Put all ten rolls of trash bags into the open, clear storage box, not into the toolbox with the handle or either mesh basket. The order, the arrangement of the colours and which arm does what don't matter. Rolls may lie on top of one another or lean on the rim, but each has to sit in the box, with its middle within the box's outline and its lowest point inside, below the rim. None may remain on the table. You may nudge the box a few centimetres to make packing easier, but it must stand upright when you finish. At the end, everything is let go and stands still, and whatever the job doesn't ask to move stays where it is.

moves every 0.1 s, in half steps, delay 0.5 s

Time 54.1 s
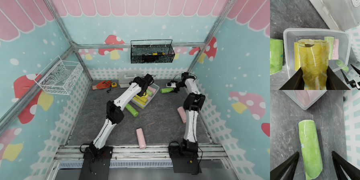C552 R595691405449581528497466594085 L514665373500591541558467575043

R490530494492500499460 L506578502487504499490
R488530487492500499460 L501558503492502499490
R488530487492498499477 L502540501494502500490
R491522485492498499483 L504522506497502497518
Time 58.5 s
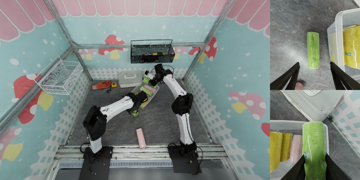C552 R540666400466585541560486579040 L497677341489594531572486568077

R494498509 L488494493
R494496509 L490492494
R494494509 L494490498
R497494507 L496492500
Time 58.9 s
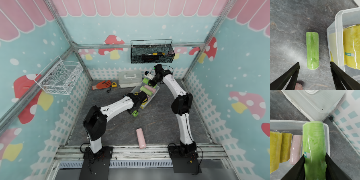C552 R539666400466585540561487578040 L497678341490594532572485568077

R498494506
R498496504
hold
hold
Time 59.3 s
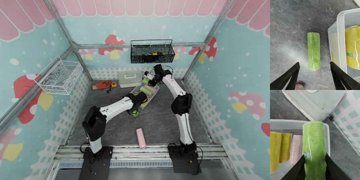C552 R539667400467585540560486578040 L496678341489594533572485568077

hold
hold
R502520496498500499490 L498522504
R502540494496500498490 L496544509
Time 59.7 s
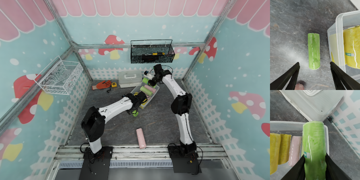C552 R539666402467584542560485578040 L495677341489594533572484567077

R504566491493500497490 L494570515497498501500
R501566492494500498490 L495584524
R500540500 L498576527
R498532504 L498580525500498500496
R498532504506500502490 L503576525
R499528502 L504568523
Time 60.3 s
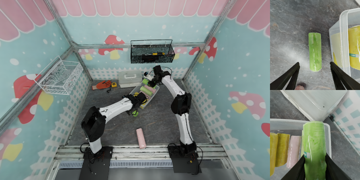C552 R539672401468586540560486579040 L495680340489594533573485567077

R500518500 L502560520
R500514494500500500519 L501546518
R502516490498500499519 L501538513
R503508488497500501515 L498532510497498501460
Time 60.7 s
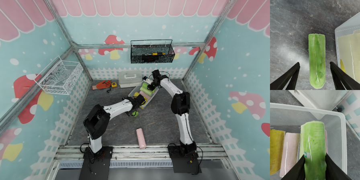C552 R539683400469588537560488579040 L493690343488594533572486568076

R503502486 L496530505496498500460
R506478485 L497528503495500502470
R508454481 L496526500495500502486
R513426473 L496522498495500502488
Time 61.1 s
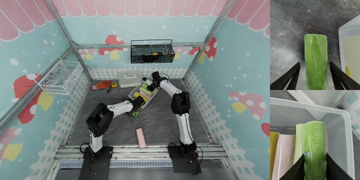C552 R539687402468586540560486579050 L493696345489593534572484568074

R520402467496502500500 L497518497495498502488
R522390466497504501500 L497514497495498502488
R545378449498512504500 L495490491495498502490
R564380429498522504500 L491466485
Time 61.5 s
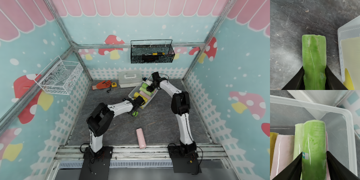C552 R539687402468586540560486579058 L494697346489593535572483567038

R579410413494526504515 L490442483
R586438416494530504515 L489418480499498497490
R585468424492530503508 L495398485503498493490
R581490429494528504512 L501390492507496488490
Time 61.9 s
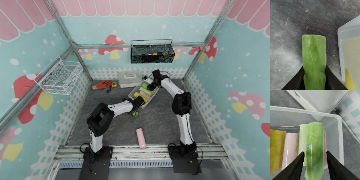C552 R539678399468586539561487578058 L494697346489593535572483567038

R575494431497528503512 L503392493508496486490
R575490433500528504507 L502398490506494485490
R575486438503528503500 L507402494506494485490
R574486440505528504500 L513402501507494483490
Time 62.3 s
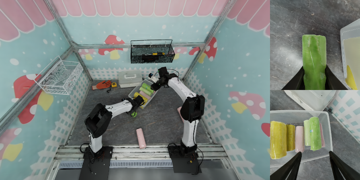C552 R548664387470586542569488572072 L491692343487594532572487568038

R575492438502528505500 L517402505507494483490
R574498435500526504500 L526408517505494483490
R574500435500526504500 L532414528506494481490
R573502432500526504500 L537422537506494481490
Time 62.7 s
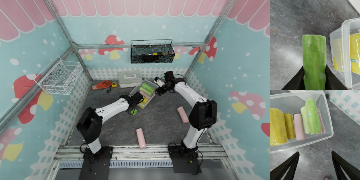C552 R559665376475587542577492563084 L490678342491593536571481567038

R571502432500526504500 L542450545502494484490
R570502429500526504500 L546474551499494487490
R567504430500526504500 L549486555499494487490
R568508428498526504500 L551490560502494486490
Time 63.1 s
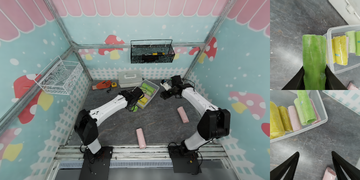C552 R569665366479587545585493553084 L493664345495591540569474567038

R566510428498524506500 L552488562504494484490
R566510428498524506500 L555490566505494483490
R563514424495522507500 L555494566505494483490
R558516420495520507500 L555500566503494482490
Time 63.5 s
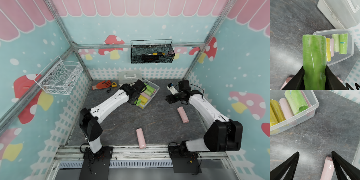C552 R580666355483586548591495541084 L499655353500590544566466567038

R555520417493520508500 L555504566503494482490
R552528415493516508500 L556512564504494480490
R548530420493512508500 L551518560505496483490
R540532428493508508500 L547520554504496484490
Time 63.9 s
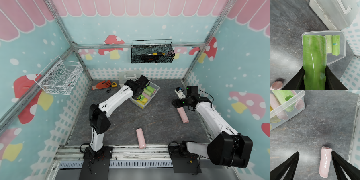C552 R592666346490586551596495527084 L506654363504588547563461567038

R526528441493502506500 L541514547504496484490
R511530457495498507500 L536516538504496484490
R503534467495494507500 L527518528501498487490
R500534474495494507500 L525518528501498487490
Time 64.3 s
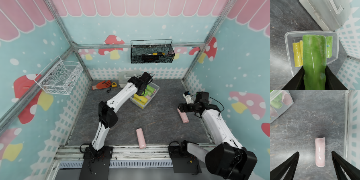C552 R603668336496585552599497513084 L514656373508586550559456567038

R499528480498496504500 L529514529503498486490
R499524487 L526512526503498486490
R499524487 L525508523503498486490
R501522487 L526506526505498487490
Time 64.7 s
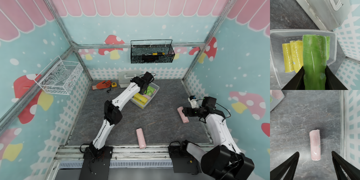C552 R609671329497586550600498508084 L519660379509585551557453567038

R501522487 L526506526505498487490
R501522487 L526506526505498487490
R496518488498498506500 L521504522503498488490
R494516489498498506500 L518498518503498488490
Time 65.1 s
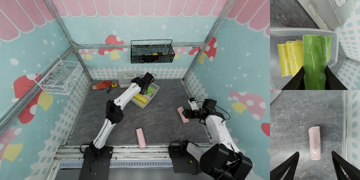C552 R610675327497587550600499509084 L520663381510586551557453568037

R492514488498498506500 L516496515503498488490
R492512488498498506500 L511498509502498490490
R492512488498498506500 L511498509502498490490
R493512486498498506500 L511498509502498490490
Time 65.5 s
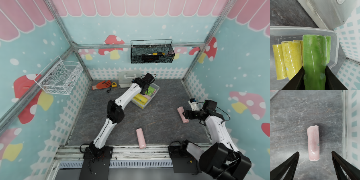C552 R612676327497586550600498509084 L522665383510585552556452567037

R494510489498498506500 L510496508501498492490
R495506491 L507498505
R495502496 L505498504
R495502496 L506500502
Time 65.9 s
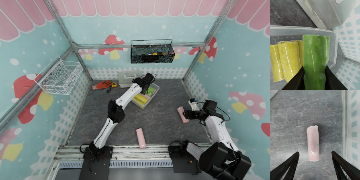C552 R612677327497586550600498509084 L523665384511584552556451567037

R498502495 L504500502
R498500495
R499500497
hold
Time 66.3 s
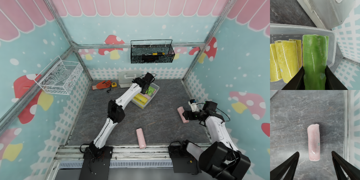C552 R611678326495586550600500510084 L524665384513584553553449568037

hold
hold
R500520506 L500514500
R498540514500496500500 L500528500
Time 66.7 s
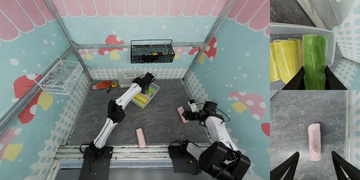C552 R611678326494587550599501510084 L524665385514584553553448567037

R498566525 L501552498
R502578538503494499500 L500554496
R501560539506494496500 L503520499507500494490
R505548545509496493500 L507492505513500490490
R507540551512498492500 L506486502513500490490
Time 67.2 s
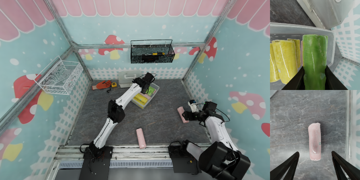C552 R611680325494587549599501510084 L524666385514584553553448567037

R508540544509500495500 L503490499509500493490
R507536535509502495500 L502496496506500496490
R509522530509502495460 L499494493503500499521
R507516526507502494460 L496496490502500501521
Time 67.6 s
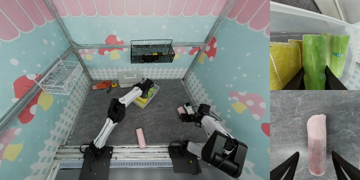C552 R609692326491589545599504513084 L524683384511587549554454570037

R506510522504502495460 L493492486499500502514
R505508515503502497478 L487496479496502505500
R504502506502502496485 L485472474493502506500
R504496502499502497487 L484448470493502506500
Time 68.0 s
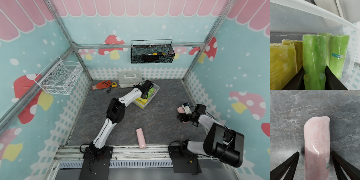C552 R609699330490588547599503514075 L525685386514584553552448568040

R504474500499502497487 L481412456493504508500
R503450497499502497487 L482378443493506508500
R490412509502498496490 L479366418489514511500
R477382525503494497490 L478366396487520512500
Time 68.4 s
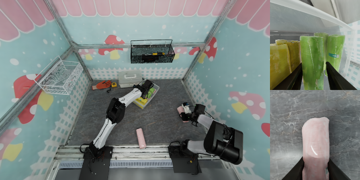C552 R610700333491587549599502514038 L526684387516582555551445567056

R459392537503490497490 L480398380482526512515
R446418536498486499490 L482432380481528514515
R440444530493486501490 L480460386481526516508
R461464521493492501490 L478484411483520515500
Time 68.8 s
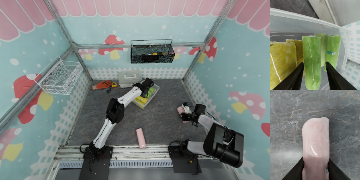C552 R609697331491587548599503514037 L524677385514584552552449568056

R461468532497492501490 L479494414483520515513
R455470542498492499490 L479494409484522513513
R441464556501486498490 L479488398484524513507
R458464550503490499490 L483480415487520510500
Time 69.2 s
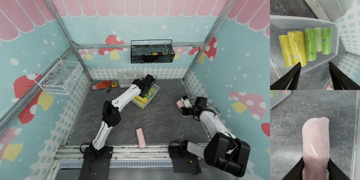C552 R602680338488585551597500523037 L524661372516587547560453565070

R460466551505492498490 L485478416488522508500
R453470552504490500490 L480488412487522510500
R436468561504484500490 L474496399484524513500
R452470554504490500490 L478492416487520510500
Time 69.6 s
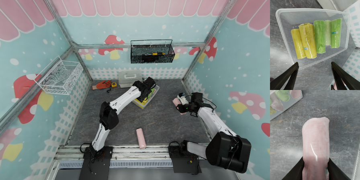C552 R594676341482586547595503531037 L522663361514591538568463564083

R454470555505490498490 L482490417488520508500
R450468555504488500490 L477492413487520510500
R435466564504484500490 L474496401484522513500
R450472553506488500490 L476492417487520510500
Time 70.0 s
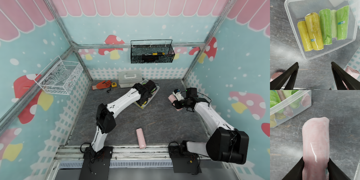C552 R585672348477586546592503539037 L521663350514594532574468559083

R449472551506488500490 L476492415487520510500
R445472551504488500490 L473496411487522512500
R429466564506482500490 L469498401484524513500
R442472552506486500490 L471496417487520512500
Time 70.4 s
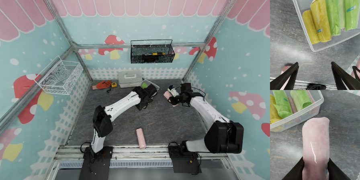C552 R577668355473585545588503547037 L521664340513596526580474555083

R445476549504486502490 L470494414485520511500
R441476549504484502490 L468496414485520511500
R426472560506480502490 L466500402484522513500
R438478546506482502490 L469496416487518512500
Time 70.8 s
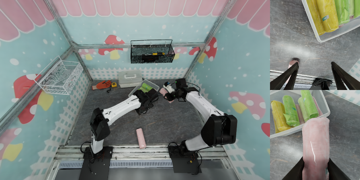C552 R569665362469585544584502554037 L521665330512597521585479549083

R436482545504482502490 L469498416487518512500
R435484549504482502490 L466500415484518513500
R421482561506478502490 L459504404483520515500
R435488543504480502490 L462500420486518514500
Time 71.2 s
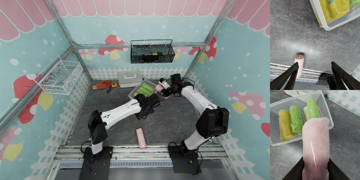C552 R560662369466584542580502560037 L520666319510598514589484542083

R434498540501482503490 L462502418487516512500
R434506540502482501490 L462506420487514512500
R428508549504480502490 L461510415487514512500
R434512540502482501490 L466506426489512511500
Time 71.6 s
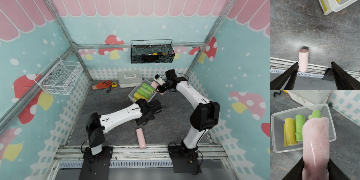C552 R551659377462583541574501567037 L520667309508599508593490535083

R447518530501486503490 L468510441491506507500
R458520524501490503490 L468512457493502506500
R464522520502492501490 L469514464496500505500
R464520520504494502490 L474510468
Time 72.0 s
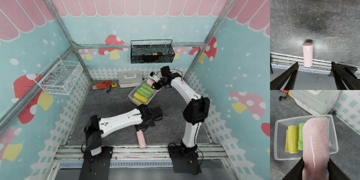C552 R542658384458582538568501573037 L519670298504600503596495528083

R466516519504494502490 L477506471
R468510521506494502490 L477504476
R469508524507494503490 L475502477497500503500
R469510522507494503490 L475502477
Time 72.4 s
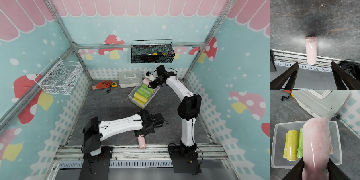C552 R536661388456582535564502577037 L517673291501600499597499523083

R468510521507494503490 L474502474
R469506522507496503490 L475500477
R472502521507496503490 L474496479
R476496521507496503490 L474492483
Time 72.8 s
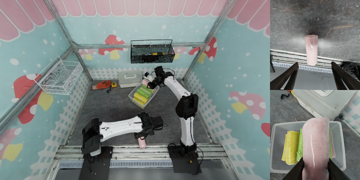C552 R534664389455583533563502578037 L517676288501600499597499523083

R479494520507496503490 L474492485
R481496516507496503490 L472490484
R482502512506496502490 L472490484
R483504510 L476492486
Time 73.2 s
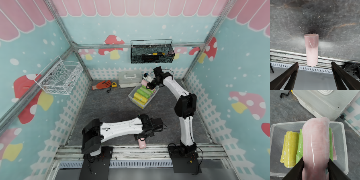C552 R533666390455583532562503579037 L517678287501600499597499523083

R487502510 L480496490
R493496508 L485502494498502506500
R498492506 L491502496
R500492504 L496502498
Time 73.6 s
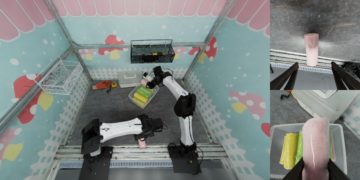C552 R532666391455583534561502579037 L517678286502600499597498523083

R501496503
hold
hold
hold
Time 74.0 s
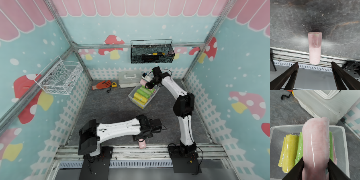C552 R530667392454582534560501580037 L514677285501600498597500523083

R506514496 L500522500
R509530495 L500544500
R513554490 L503570499
R515560489 L512582503
R511532494 L520568504503502493500
R506512502509502504490 L523568507503502493500
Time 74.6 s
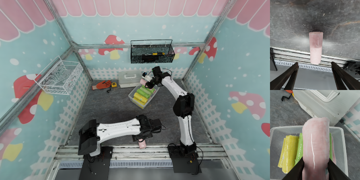C552 R529666393453581535560501580037 L514677285500600498597501523083

R503502508513502505490 L523570507503502493500
R505502504511502505490 L521564506
R506500500507502503490 L519556506
R506492500507502503520 L519540506502502496460
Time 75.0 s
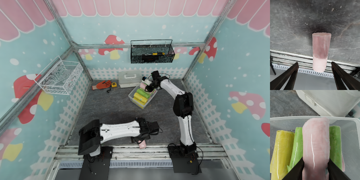C552 R530679390455584530560504580037 L511686284497600497597504523083

R507488499506502502520 L517534507502500496460
R508484497504502502514 L511526505501500498460
R511488494 L509522504500500500479
R515468489 L507516503500500500486
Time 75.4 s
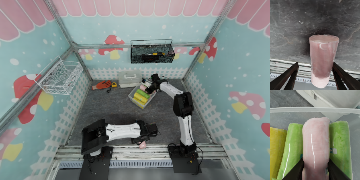C552 R530685391454583532560502580037 L511695284498600497597502523083

R519448486 L507510503500500500487
R529424482 L506488507500500500487
R540406477 L507468509
R549404475502508496500 L507446526
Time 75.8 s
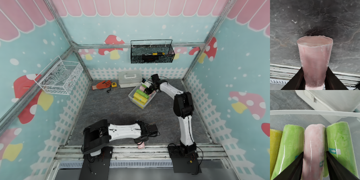C552 R529685392452581534559501581056 L513698284500600498597500523039

R555416471500512494500 L511426543502498496490
R551438469499512493500 L509422553502496494490
R558456470496516490500 L501426565505490493490
R565470468495520487500 L497432570505486493490
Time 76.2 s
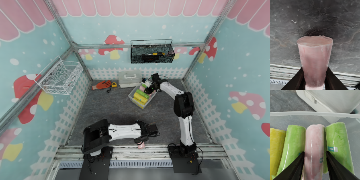C552 R530681391453581533559501581056 L512698284500600498597501523039

R571476464493522486500 L498436575505484493490
R573480463493524486506 L501438582506482491490
R573480463493524486506 L502440585508482490490
R573482463495524487500 L502446585507480492490
